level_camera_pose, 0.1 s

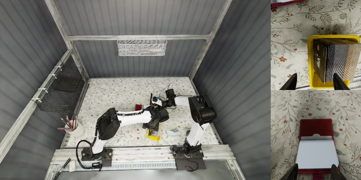R 140 814 482, -81 59 7, 10 2 99, 52. L 101 795 307, 5 99 12, 97 -2 -23, 60. Camera 876, -1 77 64, 100 1 0
R535704370419559507510502599052 L525699327505599512597498477060

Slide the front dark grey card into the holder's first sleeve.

L525703326502599511597501477061
